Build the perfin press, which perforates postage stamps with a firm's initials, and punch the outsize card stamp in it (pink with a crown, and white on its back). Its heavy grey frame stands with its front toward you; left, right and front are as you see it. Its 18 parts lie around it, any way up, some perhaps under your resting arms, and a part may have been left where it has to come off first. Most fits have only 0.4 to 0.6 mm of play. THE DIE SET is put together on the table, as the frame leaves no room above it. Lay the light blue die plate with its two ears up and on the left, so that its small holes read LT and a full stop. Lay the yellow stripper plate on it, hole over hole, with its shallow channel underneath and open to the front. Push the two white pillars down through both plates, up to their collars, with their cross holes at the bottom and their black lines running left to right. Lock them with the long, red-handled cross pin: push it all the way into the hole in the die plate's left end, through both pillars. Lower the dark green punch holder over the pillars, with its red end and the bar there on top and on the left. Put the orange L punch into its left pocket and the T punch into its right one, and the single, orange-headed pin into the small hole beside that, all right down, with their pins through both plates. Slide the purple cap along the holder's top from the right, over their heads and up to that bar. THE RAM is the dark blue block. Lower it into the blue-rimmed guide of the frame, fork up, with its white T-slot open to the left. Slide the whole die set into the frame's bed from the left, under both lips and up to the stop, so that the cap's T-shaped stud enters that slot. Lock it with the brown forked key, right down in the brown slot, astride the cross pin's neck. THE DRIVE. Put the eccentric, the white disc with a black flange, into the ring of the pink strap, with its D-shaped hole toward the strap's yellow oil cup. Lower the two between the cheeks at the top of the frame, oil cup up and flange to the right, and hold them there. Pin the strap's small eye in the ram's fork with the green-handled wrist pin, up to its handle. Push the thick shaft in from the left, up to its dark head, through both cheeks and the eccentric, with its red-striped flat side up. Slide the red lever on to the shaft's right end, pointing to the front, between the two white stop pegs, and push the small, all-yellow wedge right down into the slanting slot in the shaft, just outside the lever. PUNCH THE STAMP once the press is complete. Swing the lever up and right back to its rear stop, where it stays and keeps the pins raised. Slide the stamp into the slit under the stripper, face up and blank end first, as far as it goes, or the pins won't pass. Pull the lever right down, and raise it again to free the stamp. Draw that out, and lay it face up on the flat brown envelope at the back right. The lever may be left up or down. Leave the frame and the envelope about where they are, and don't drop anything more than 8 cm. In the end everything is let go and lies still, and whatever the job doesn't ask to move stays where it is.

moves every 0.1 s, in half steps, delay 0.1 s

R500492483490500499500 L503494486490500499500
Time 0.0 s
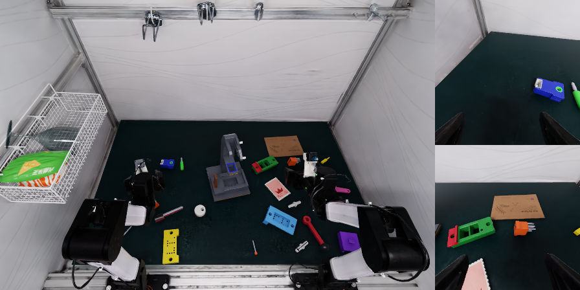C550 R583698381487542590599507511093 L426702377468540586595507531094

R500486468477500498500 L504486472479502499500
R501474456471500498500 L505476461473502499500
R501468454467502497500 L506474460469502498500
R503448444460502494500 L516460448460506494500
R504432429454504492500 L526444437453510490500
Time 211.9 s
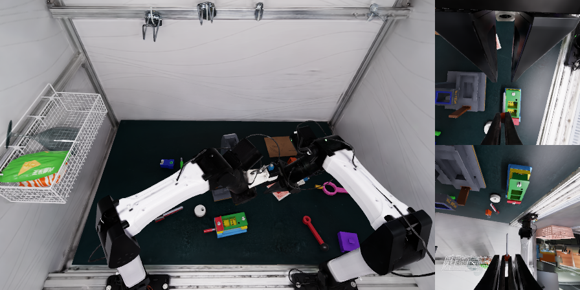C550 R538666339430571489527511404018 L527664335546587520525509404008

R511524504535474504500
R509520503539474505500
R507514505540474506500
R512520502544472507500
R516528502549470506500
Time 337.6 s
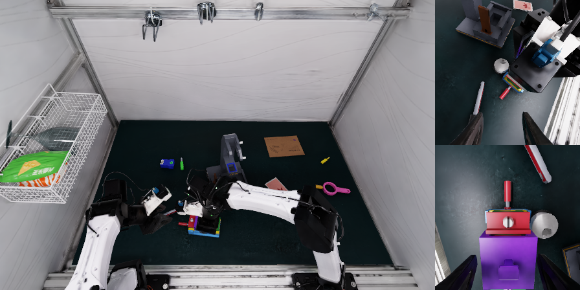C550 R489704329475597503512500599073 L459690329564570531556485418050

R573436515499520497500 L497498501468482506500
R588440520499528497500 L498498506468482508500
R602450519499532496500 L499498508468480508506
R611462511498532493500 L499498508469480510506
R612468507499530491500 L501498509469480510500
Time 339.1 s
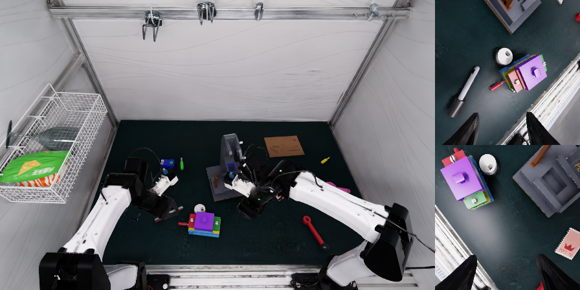C550 R529681335476596516555500583073 L463690333551585511576461448060

R591500487498530495500 L495502507485482512500
R601504484496534492500 L497502508485484514500
R606498486498538495500 L504504514481478517500
R605500486499542496500 L509506518476474521500
R590508485498536495500 L509504518479476518500
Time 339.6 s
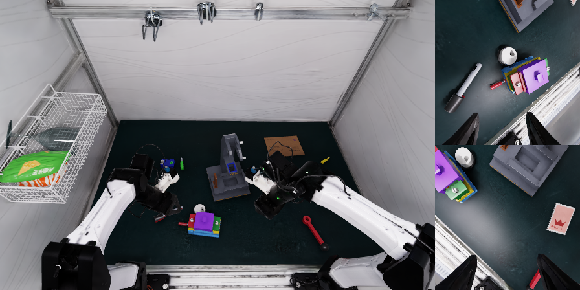C550 R543678334478595522571500571073 L464691335545589506583461460060

R591508483496538494500 L509506522479470522505
R592508486498542495500 L514510522477466528505
R599510488498550495500 L522512527478462533506
R600508486498552495500 L524516528479458535500
R594508491498552495500 L524520528483454536500
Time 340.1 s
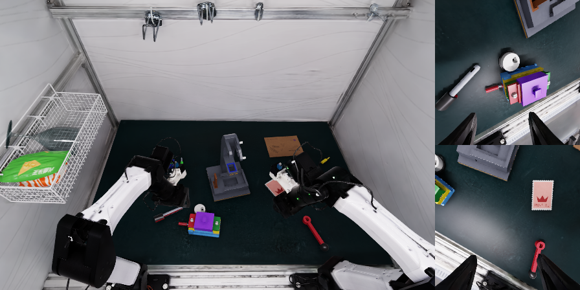C550 R557677334483595528586500552073 L470693339534594499591467476067

R589510493497552497500 L526522528487452538500
R585512494497552497500 L531526528491452537500
R582512495497552497500 L533526526496454537500
R573518496497550497500 L530528523499456534500
R565524495497544497500 L524526521502460530500
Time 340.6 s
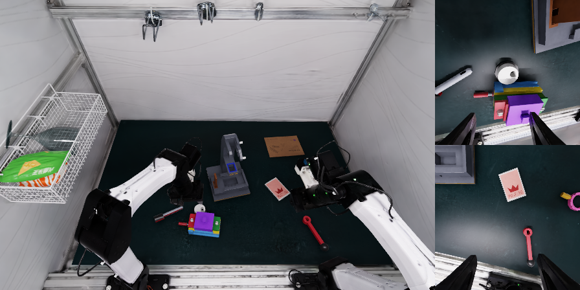C550 R573675336492594534598502518073 L481698343515599495599485501068

R553528493498536495500 L516522520505466527500
R536522494499524496500 L506522519507474522500
R523516495501514496500 L498522518509480518500
R518512496501510496500 L492522516508484513500
R517512495499508496500 L492524512506486513500
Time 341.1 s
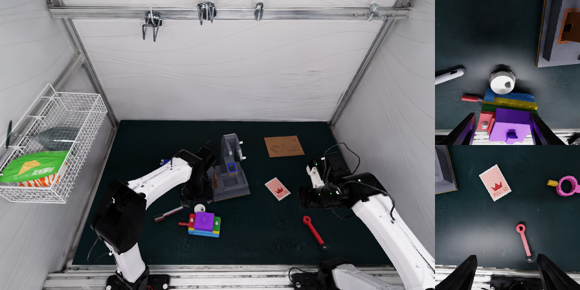C550 R578677336497594534600502504073 L484702345507600498599494516068

R517512495499506496500 L491526507504490512500
R515512495499506496500 L490530503504492514500
R513510494 L491530501502492513500
R508504496 L489526500502494513500
R504502499 L489520502502496511500
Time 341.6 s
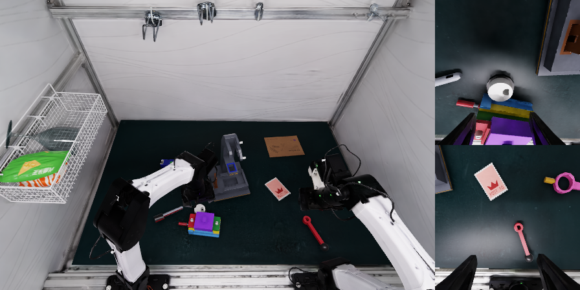C550 R579679335499594533600500501073 L485705346505600499598495520068

L487514500502498511500
L485512499502498511500
L486512497500498511500
L486512497500498511500
L488510498500500511500
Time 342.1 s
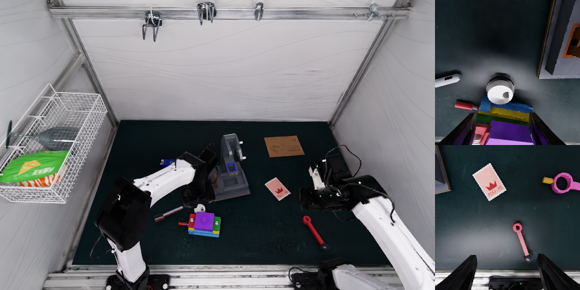C550 R580679335500594534600500501073 L485706346504600500598496521068

L490508499500500506500
L494504498
hold
hold
hold
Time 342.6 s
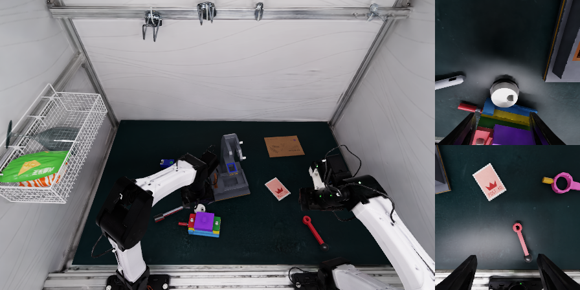C550 R580679335500594534600500501073 L484708346500600501598499522068

hold
L500514506500496500500
L499526508501494498500
L499534510500492500500
L499532508503494499500
L500524511
L499520508
L499518508
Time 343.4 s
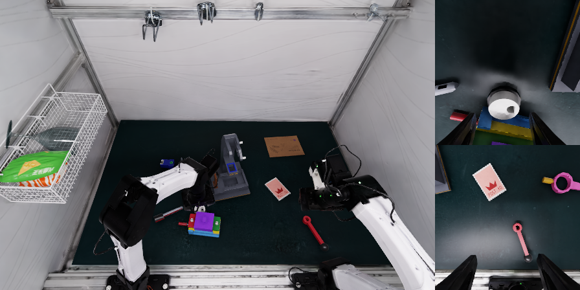C550 R580679335500594534600500501073 L484713346500600501597499524068

L498520506500498500500
L498520506
L498518506
L497512503
L497506503
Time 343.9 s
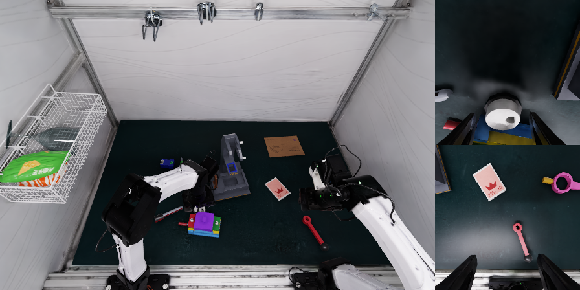C550 R580679335500594534600500501073 L484717347501600501597499524068

L497504503
L497502503
L495502502
L496502501
L496502501
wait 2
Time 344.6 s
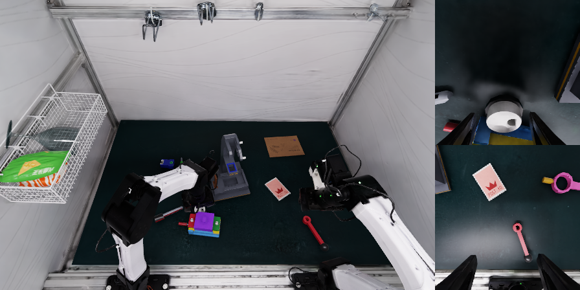C550 R580679335500594534600500501073 L483717347500600501597499525068

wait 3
L500500500500500500461
L500500500500500500461
L500500500500500500479
L500500500500500500487
L500500500500500500487
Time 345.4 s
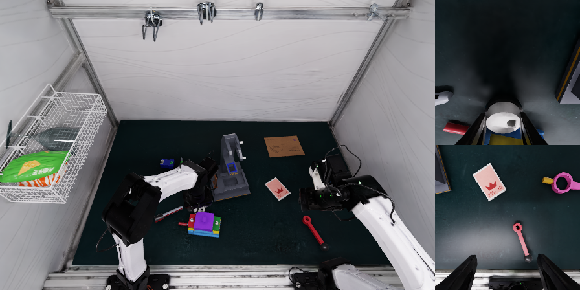C550 R580679335500594534600500501073 L483717347500600501597499525043

L500500500500500500487
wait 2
L500478500
L500456500
L502456501
L503460503
L503468503
L505470504
L506470506
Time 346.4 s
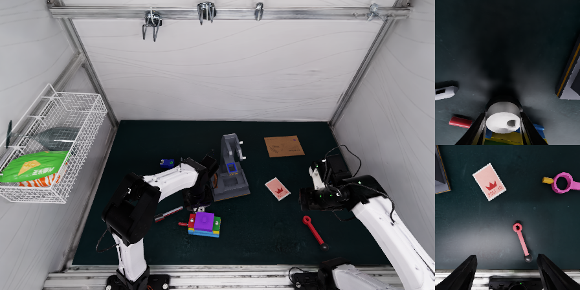C550 R580679335500594534600500501073 L483715346499600499597501525043

L506472506
L504474506
L504482506
L503492503
hold
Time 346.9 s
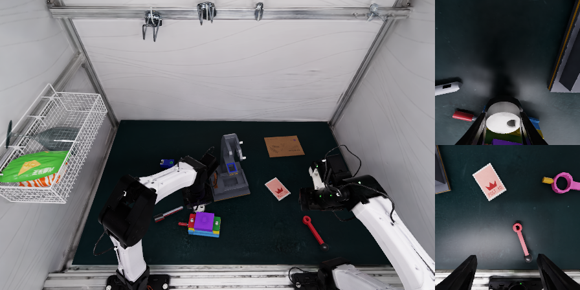C550 R580679335500594534600500501073 L483711347500600501597499525043

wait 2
R489494496495500507500 L516478508512502496490
R478488490490502516500 L533452514526504492490
R478486490490502516500 L534448518529504491490
R470476489490504522500 L540452520529506489490
R464470487489506526500 L536468523527504488490
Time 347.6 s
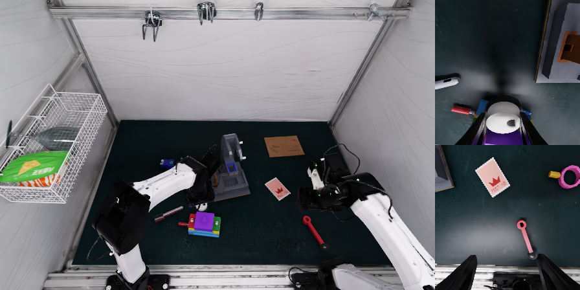C550 R577679334495596529600505500073 L487704348504599511597493522043

R453466490482510534500 L538476524528504486490
R446464492478512539500 L543474523531506485490
R441464494473512541500 L551470518537508479490
R438464491470514544500 L561466515540508476490
R438464491468514544500 L568458511544510471490
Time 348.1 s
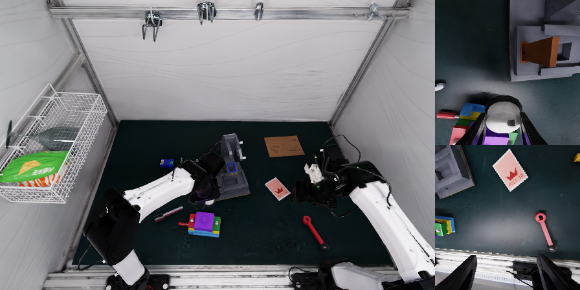C550 R570675334479596518597523492073 L494699350513596526597482517043

R438462491468514544500 L575450516547508468490
R437462493468516544500 L574446513547508463490
R438460495466516543500 L574444511547508461490
R440458496466518543500 L572440506546506459490
R441456499464518542500 L573434504546506454490
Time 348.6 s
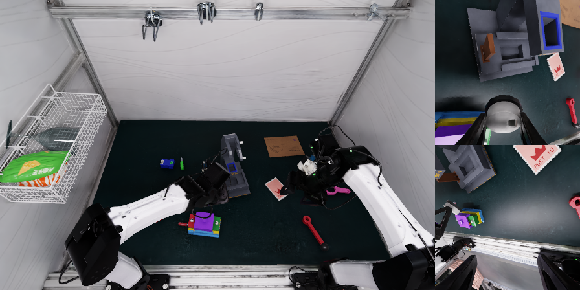C550 R558670335455589501586543474073 L506690347534581548592461501043

R441456499464518542500 L572428500544506452490
R441454500462518542500 L569424497543506449490
R442454501463516540500 L567418491542506447490
R444454504463516540500 L562416488540506446490
R445456500462516537500 L553416482538504446490
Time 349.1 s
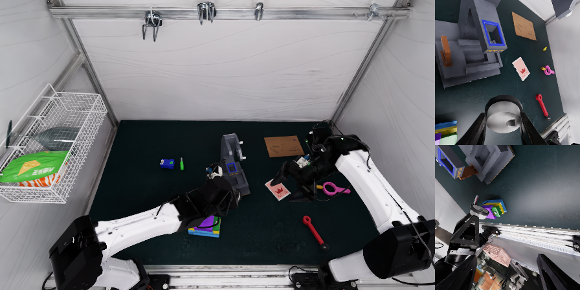C550 R549666338437577490572553455073 L517680343555559560579441486043

R448460499460516535500 L548416477536504445490
R440472490464514530500 L542420472532506444490
R436484482470510525500 L535424474529506447490
R443488480480506521500 L525432483525504454490
R462490487487504514500 L521434482522502455490
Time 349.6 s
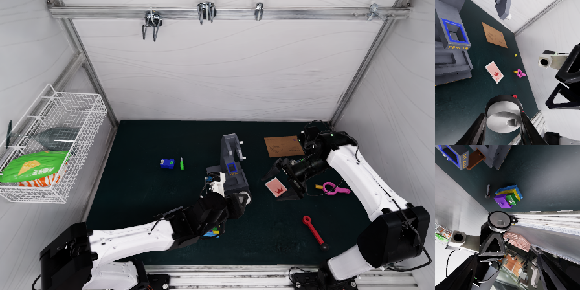C550 R540665337426564481560551438073 L522673336569535564562426473043

R480484495494504511500 L519438481521504457490
R487482495499502508500 L516442478519504458490
R490484492499500508500 L512448485517504464490
R491484490500498506500 L512458491516502467490
R491484488500498506500 L513470494513502469490
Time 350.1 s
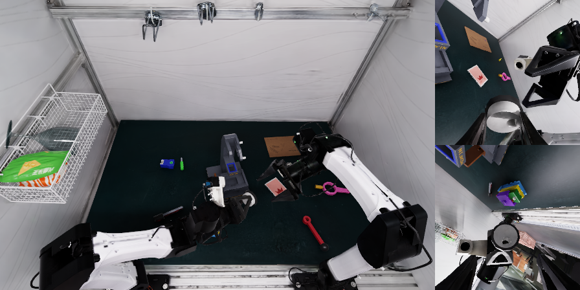C550 R538664338424562482557551435073 L524668333574520564550420467043

R493486489500498506500 L513486494512502472490
R495488490 L515496495511502474490
R498494493 L513494494511504474490
R499500496 L511484493510504476490
L506476494510504478490
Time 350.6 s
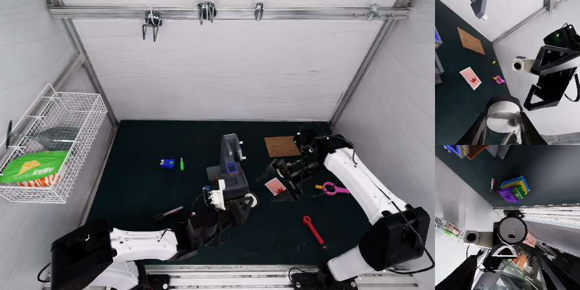C550 R537662337422560482556553436073 L526670333575511565543417465043

L505472493508504482490
L505480493507504486490
L503488492506504489490
L503492491505504491490
L503494492505502493490
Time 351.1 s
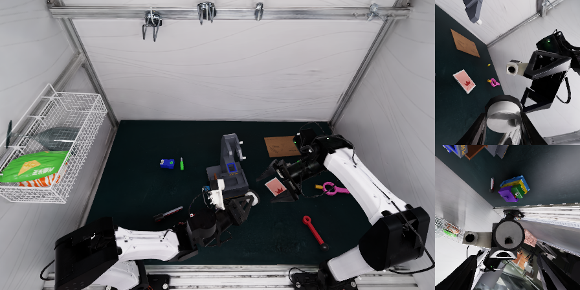C550 R537662336422560481556553436073 L526668333576505565538415463043

L504488495505502493490
L503488497504502495490
L501492498
hold
hold
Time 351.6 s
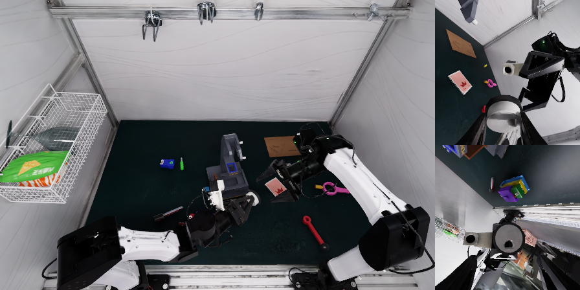C550 R537662336422560481556553436073 L527667333576502564534414461043

hold
hold
R490512499502502501500
R482522498
R477524498503506503500
R478512507509508505500
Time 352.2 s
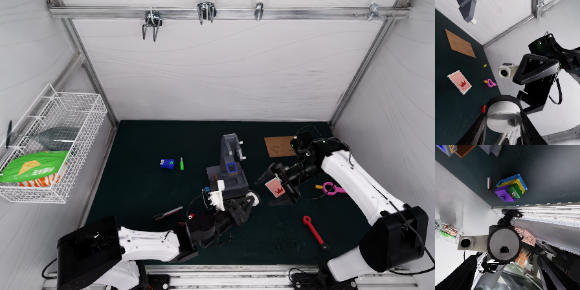C550 R535667334422560479557550435073 L527666332577501564534415461043

R482502510509508505500
R481498512509506503500
R481500512508504503500
R482502509506504502500
R485504507506504502500
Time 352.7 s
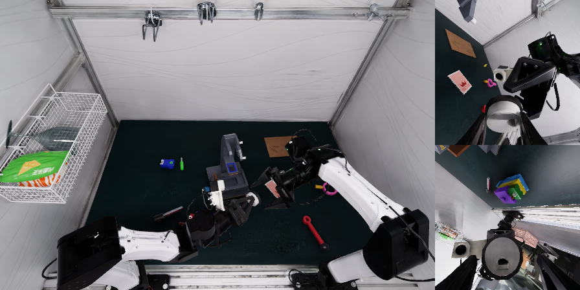C550 R532669333422559480555551434073 L527667332577502564535415461043

R487500508506504502500
R492496510508504503500
R496494511508504503500
R499494510508504501500
R499492510506502500500
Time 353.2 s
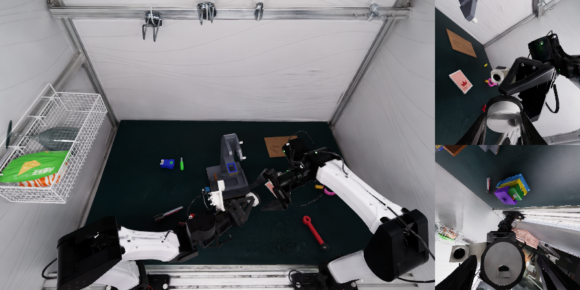C550 R531670333421559481555552434073 L527667332577502564535415461043

R499492510506502500500
R499494508506502500500
R499494508
R500494506
R499498504
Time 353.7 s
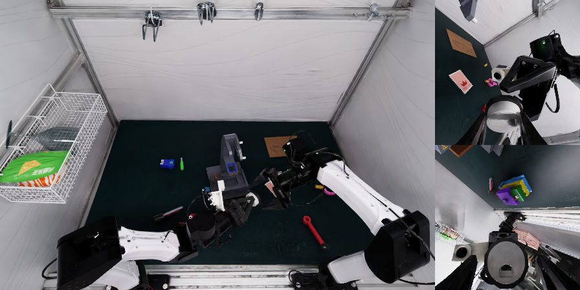C550 R530669334421559483554553435073 L527667332577502564535415461043

hold
hold
hold
hold
R500498500500500500464
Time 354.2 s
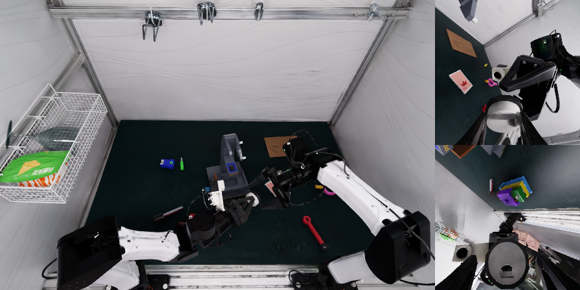C550 R530669334421559484554553435073 L527667332577502564535415461043

R500498500500500500464
R500498500500500500480
R500498500500500500487
R500498500500500500487
R500498500500500500487
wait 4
L500500500500500500515
